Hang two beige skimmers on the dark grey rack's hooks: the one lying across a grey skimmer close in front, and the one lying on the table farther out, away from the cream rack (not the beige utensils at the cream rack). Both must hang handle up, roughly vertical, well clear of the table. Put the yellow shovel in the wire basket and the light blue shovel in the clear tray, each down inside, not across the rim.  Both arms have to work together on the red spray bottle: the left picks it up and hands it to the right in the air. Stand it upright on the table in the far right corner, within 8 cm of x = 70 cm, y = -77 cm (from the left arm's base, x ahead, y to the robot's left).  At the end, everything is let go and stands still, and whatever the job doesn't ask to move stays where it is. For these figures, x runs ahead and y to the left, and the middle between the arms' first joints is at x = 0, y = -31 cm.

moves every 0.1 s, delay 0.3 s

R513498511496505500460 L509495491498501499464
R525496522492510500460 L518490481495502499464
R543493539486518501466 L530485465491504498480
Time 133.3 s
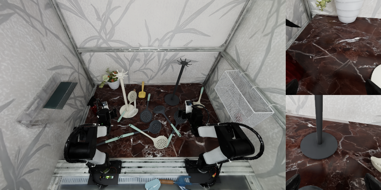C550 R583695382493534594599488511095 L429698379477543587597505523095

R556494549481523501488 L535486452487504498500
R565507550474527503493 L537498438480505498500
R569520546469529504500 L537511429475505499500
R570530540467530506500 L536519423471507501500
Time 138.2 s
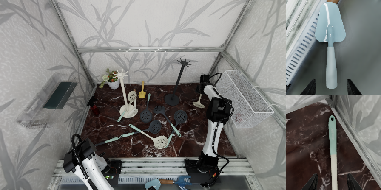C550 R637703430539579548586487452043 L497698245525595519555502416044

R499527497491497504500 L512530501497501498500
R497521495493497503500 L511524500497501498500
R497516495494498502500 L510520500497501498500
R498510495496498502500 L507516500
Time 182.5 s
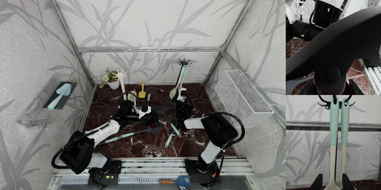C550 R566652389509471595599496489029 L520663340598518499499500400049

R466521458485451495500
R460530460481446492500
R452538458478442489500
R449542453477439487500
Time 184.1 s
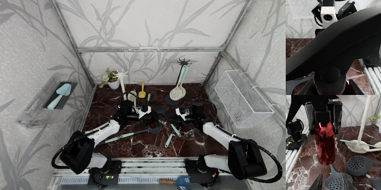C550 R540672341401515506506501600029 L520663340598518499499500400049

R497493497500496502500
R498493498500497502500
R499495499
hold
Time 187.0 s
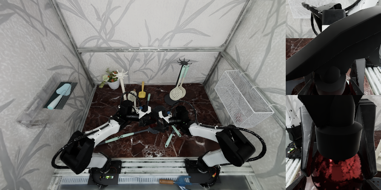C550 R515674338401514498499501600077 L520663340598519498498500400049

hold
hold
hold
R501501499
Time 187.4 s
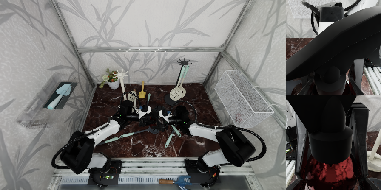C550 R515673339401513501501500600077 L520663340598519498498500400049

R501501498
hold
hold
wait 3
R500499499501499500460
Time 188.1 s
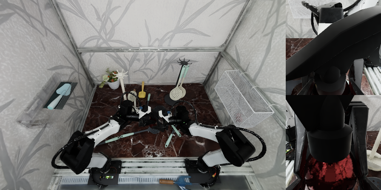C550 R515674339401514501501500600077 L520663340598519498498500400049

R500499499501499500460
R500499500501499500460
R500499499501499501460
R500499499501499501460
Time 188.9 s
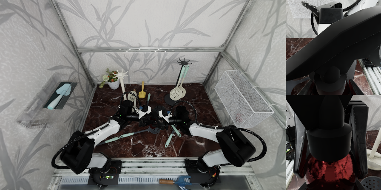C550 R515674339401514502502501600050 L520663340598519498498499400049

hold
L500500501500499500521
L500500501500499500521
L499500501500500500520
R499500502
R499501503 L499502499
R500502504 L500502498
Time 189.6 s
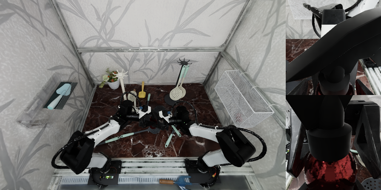C550 R515673338401513500500500600050 L520663340598518499499501400069

R500502504 L500502498
R502501504 L497502499
R504500504499502499490 L494501500
R514500504 L485499499
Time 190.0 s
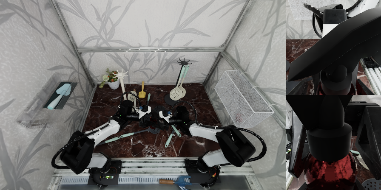C550 R515673338401513499499500600050 L520663340598518499499501400069

R523500504499503499490 L477496499
R539500508499508499490 L467494500500499501500
R549499509500511498490 L460496500500498502500
R560500520499520497490 L460503511498491507500
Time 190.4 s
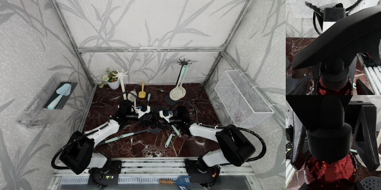C550 R518674340401514502502500600050 L517663341598519500500499400069

R565503529498527496490 L464509521497485510500
R568508537496532495490 L476516539495476515500
R568511545495535495490 L485520556495468519500
R568511551494536494490 L493526572494462521500
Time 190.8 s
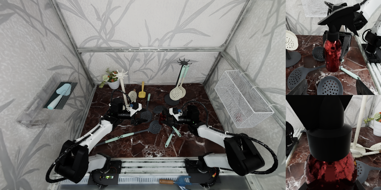C550 R537673348404514524523498597050 L504662345597522510510499401069

R569511554494537494490 L497533583492458522500
R570509557494536495490 L499538587490457520500
R571506562495536495490 L497536590491455519500
R572502564496535495490 L493533591493455516500
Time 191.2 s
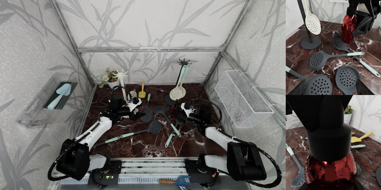C550 R559676362420520556557500582050 L503668362584540536539500408069

R572500565497534496490 L492531589495456514500
R572499566499533497490 L489531587496457511500
R572500567500533498490 L487532584496458510500
R569501570501532498490 L485533582497459508500
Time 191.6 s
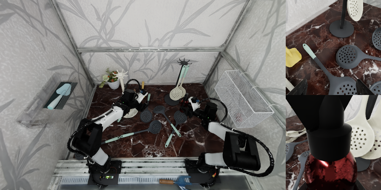C550 R580681381445529578582501558050 L505679388556558559571503430069

R567500573503531499490 L484534579498460507500
R562500576505530499490 L482533569499464506500
R558501577507529500490 L481532559500467506500
R554503578509529500490 L482526540500474505500
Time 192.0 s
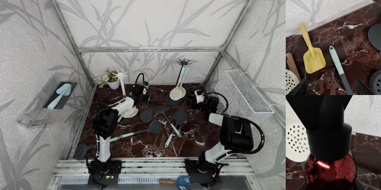C550 R600686401470534589595500532050 L505689415527563573591508460069

R552504579510528500490 L484520528500480504500
R551506579512527500490 L486514513499487503500
R547506578513526500490 L490509507500491502500
R541506570514524500490 L492508503500494502500
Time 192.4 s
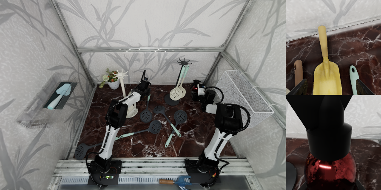C550 R616694426495532595600498506050 L502696431506563577598511483069

R538505561514522501490 L494508503500495502500
R529500544512517501490 L495508503499496502500
R522495531510513501490 L496508503499497502500
R513489516507509501490 L497508502
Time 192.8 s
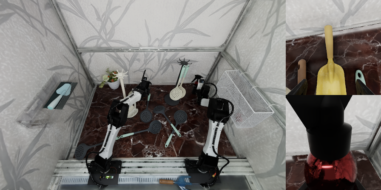C550 R629702449515523596599497485050 L501697432502563577599512488069

R507486509506506501490 L497507501
R504488505504504501490 L498504500
R502490504504503501490
R501489505504502501490
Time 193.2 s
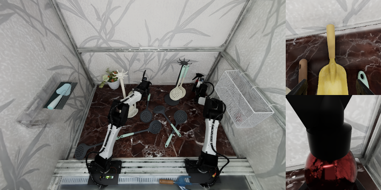C550 R634703456524518595597498476050 L500699433499564577599514490069

R501490504504502501490
R500491504503502500490
R500495502
R499498501
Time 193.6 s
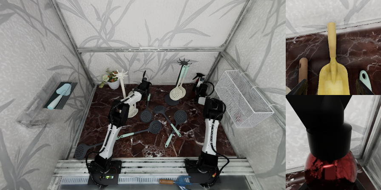C550 R634702456525517595597499475050 L500699432498564577599514491069

hold
hold
hold
hold
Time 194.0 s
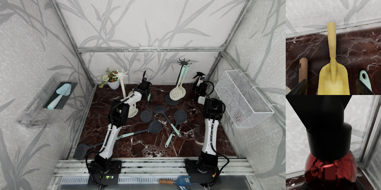C550 R634701457526516595596499474050 L500699432498564577599514491069

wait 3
R501504500 L501504509501500499474
R502508500 L501509517501500498474
R502511500 L501517528500500497485
R502514499 L499527534499500496500
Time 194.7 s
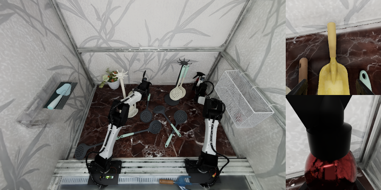C550 R634701457526515595596499474050 L500699433498564577599514491059

R502512499 L496531533497499496500
R502508500 L494533529496499496500
R502505500 L496530519496500495500
R502504500 L498527512496500495500
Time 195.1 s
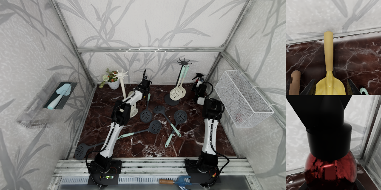C550 R634705457526516595596499474050 L501703444500561579599510492044

R502503500 L499525507495501495500
R502503499 L499522508497500494500
R502503499 L498520505497500495500
R502503499 L497518503496500496500
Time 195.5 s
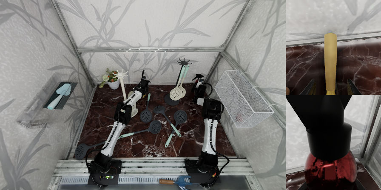C550 R634706457526515595596499474050 L501711450502562579600506493044

R502503499 L498513502497500497500
R502503499 L498508500497501498500
R501503500 L498507498497501499500
R500503500 L498507498
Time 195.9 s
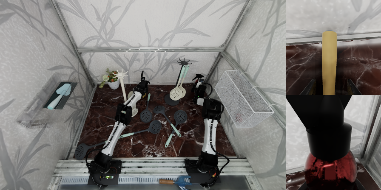C550 R634706457526515595596499474050 L501714452504562578600502494044

R500503500 L497506498
R500503500 L497506499
R500503500 L497506499
R499503500 L498504499
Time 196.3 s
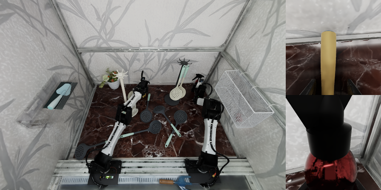C550 R634706457526514595596499474050 L501715452505563578600502493044

R500503500 L499503499
R500503499 L501502499
R500503499 L501502499
R500503499
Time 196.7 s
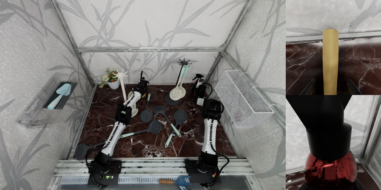C550 R634706457526514595596499474050 L500715452505564577600501493044

R499503499
R499503499
R499503499
R500503499
R500503499
R500503499
R500502499
R500503499
R500503499
R499503500
R499503500
R499502500
R500502499
R500502499 L500500500500500500460
R500502499 L500500500500500500460
R500502499 L500500500500500500476
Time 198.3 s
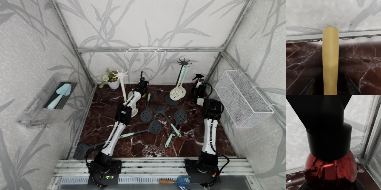C550 R634706457526514595596499474050 L500716452505564577600501493044

R500502499 L500500500500500500482
R500502500 L500500500500500500482
R499502500 L500500500500500500482
R500502500
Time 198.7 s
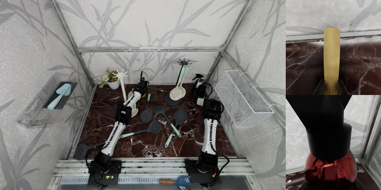C550 R634706457526514595596499474050 L500716452505564577600501493018

R500502500
R500502499
R499502500
R500502500
R500502499
hold
R499502500
hold
hold
R500502500
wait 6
R500501500500500501516 L500494500
R500502500500500501516 L500487499
R499501498500500500515 L501472497501500500490
R499493497503500500500 L502456496503500499490
R497485491505500499500 L503437488504497497490
R496477486507500499500 L504418482505495494490
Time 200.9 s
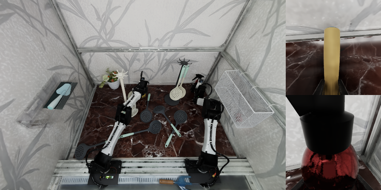C550 R634709456526519595596499474065 L500716452505565576600501493018

R492461477508499500500 L512401471506493487490
R489452469506498502500 L519393463507491481490
R482440461503494506500 L522400449504491475490
R478426459502492510500 L523412441501492471490
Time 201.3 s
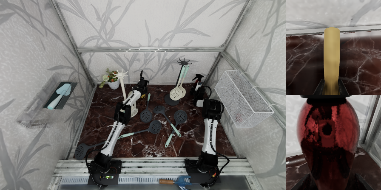C550 R632714450526523594597499474065 L500708446504568573600499496018

R469410458500488515500 L523425434498495468490
R462401459499485519500 L524430433498498465490
R455407457496483522500 L525433431497500463490
R451422452491481524500 L527431430498501461490
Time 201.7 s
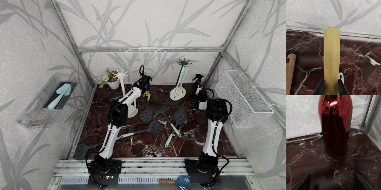C550 R625708434516537592598506480065 L506685427513568572597477503018

R445438449486480525500 L529429429498502458490
R441447446483479525500 L529429427497502457490
R437450445482480525500 L529430427496503454490
R435444447482480525500 L528430427495503452490
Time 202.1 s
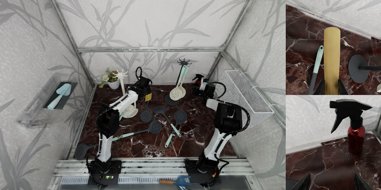C550 R612682421492545589596526495065 L511672404534566567586449508018

R430438449483480525500 L527432428493503450490
R427436448484480525500 L526431430492504449490
R427439445482481525500 L523434438493504451490
R427441443480482525500 L519438445494504453490
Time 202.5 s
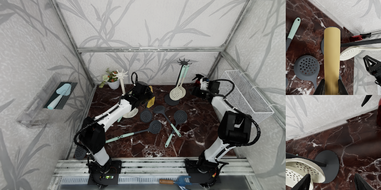C550 R595672405465559573587549503065 L518658380558553562558420513018

R428440444478482526500 L514447460496503462490
R428439444477482527500 L510454472498503470490
R428439446474482529500 L506461485501502480490
R427444448471481531500 L502469491503502486490
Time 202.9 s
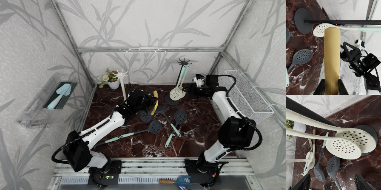C550 R573659391439561550572569503065 L524647362577531556523405522018

R433453455470481529500 L501474493504502491490
R440457459471482528500 L500477493505502493490
R457462469478486523500 L499477493505502494490
R469465475485490518500 L499478493505502494490
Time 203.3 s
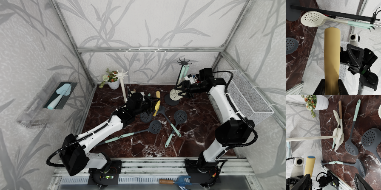C550 R551644377417552521552585493065 L526643360580524555511404525018

R483471484493494513500 L499480494505502495490
R490475490499497509500 L500487496503501497490
R494479495503498506500 L501496498
R496481497505498505500
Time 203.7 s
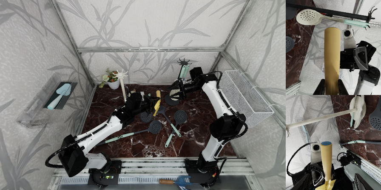C550 R540639370408540501538589477065 L525638358581518555507403522018

R496482497506498504500 L500502501
R496482498506498504500 L500502501
R496485498506498503500 L500502501
R497489499505499502500 L500502501
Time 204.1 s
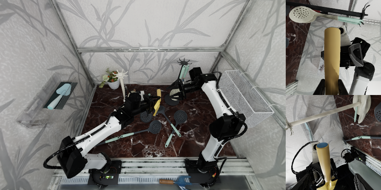C550 R540638369407537500536590474065 L526637358582516555506402520018

R499494499503499501500 L500502501
R500496500 L500502501
R501497500 L500502501
L500502501
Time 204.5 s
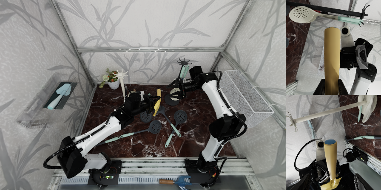C550 R539635369406535499534591478065 L526637358582516555506402520018

L500502501
L500502501
hold
hold
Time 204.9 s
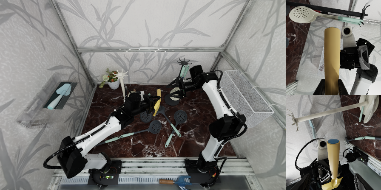C550 R539634369406535500534592479065 L526637358582516555506402520018

hold
hold
hold
R493505504501501501485
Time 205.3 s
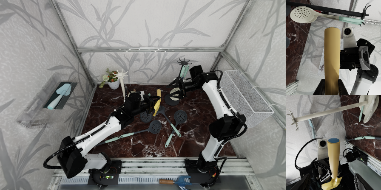C550 R539634368406535499534592479065 L526637358582517555506402521018

R485509506501501501485
R475514509501501502491
R468513509503501502500
R469509509504501502500
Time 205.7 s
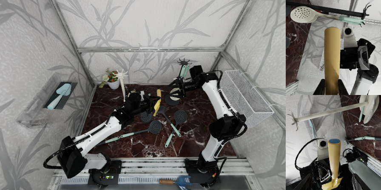C550 R538635370406534500534592479051 L526637358582517555507402521018

R473505510505503501500
R478502509505503501500
R481502507504504500500
R486500505503504500500
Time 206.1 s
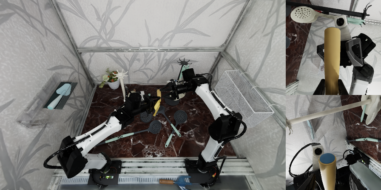C550 R528641371405532497532593479050 L526638358582517555507402521018

R490499503503504499500
R495498502503503499500
R498497501503503499500
R500498500502503499500
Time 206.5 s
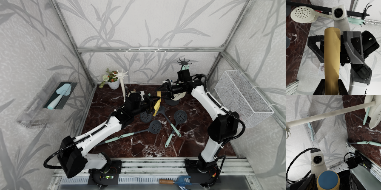C550 R522642372405531498531593480050 L526638358582517555507402521018

R500498500502502499500
hold
hold
hold
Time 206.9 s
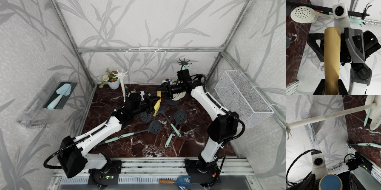C550 R522642373405531499531593481050 L526638358582517555507402521018

hold
hold
hold
R500502500
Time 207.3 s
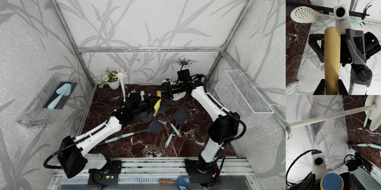C550 R522641372405532500531593482050 L526638358582517555507402521018

hold
hold
hold
hold
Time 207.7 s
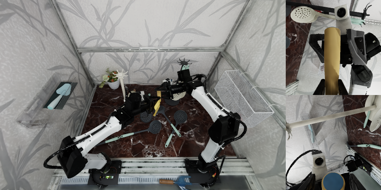C550 R522641372405532501532593482050 L526638358582517555507402521018

R500501500499500500460
R500501500499500500460
R500501500499500500467
R499500500500500501476
R499500500500500501476
R500500500500500500476
